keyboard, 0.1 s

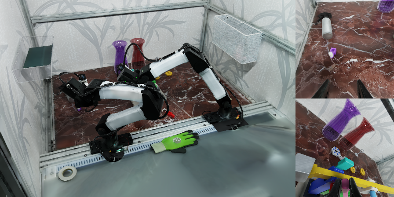R -76 698 1159, -14 23 96, 69 -68 26, 14. L -302 707 946, -24 57 78, 96 0 29, 41. Camera 861, 0 60 80, 100 0 0

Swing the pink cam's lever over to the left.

R> x3
